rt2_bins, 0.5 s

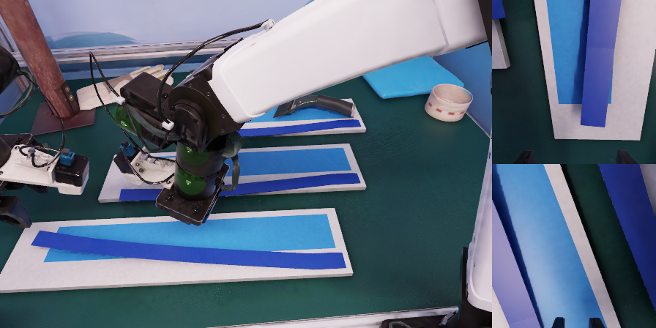R 200 47 58, 14 25 -96, 92 -40 3, 19. L 195 264 113, 7 -3 -100, -99 8 -8, 55. Camera -98 -37 462, 70 -2 -71, -6 -100 -3

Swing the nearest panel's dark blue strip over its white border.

0 128 128 122 129 129 128 205 129 127 122 132 131 122 104
